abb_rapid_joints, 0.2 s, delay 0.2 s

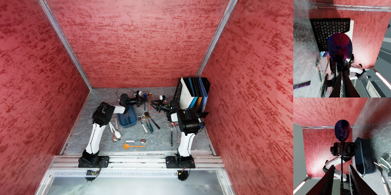R joints 6 112 46 70 -61 94, 406 -106 179, 37 93 0, 0 0 -100, 33. L joints -24 137 83 69 63 -103, 437 -63 176, 3 -99 10, 0 10 100, 5. Camera -131 -58 901, 64 -1 -77, 0 -100 1
T_ROB_R: MoveAbsJ [6.1,112.3,46.0,70.1,-61.2,94.2], vmax, fine, tool0;
T_ROB_R: g_MoveTo 33.4;
T_ROB_L: MoveAbsJ [-24.2,137.3,82.8,68.6,62.7,-102.9], vmax, fine, tool0;
T_ROB_L: g_MoveTo 4.6;

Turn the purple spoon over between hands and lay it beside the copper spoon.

T_ROB_R: MoveAbsJ [9.3,112.2,45.9,70.0,-61.2,94.2], vmax, fine, tool0;
T_ROB_R: g_MoveTo 33.8;
T_ROB_L: MoveAbsJ [-24.2,137.3,82.8,68.5,62.7,-102.9], vmax, fine, tool0;
T_ROB_L: g_MoveTo 0.0;
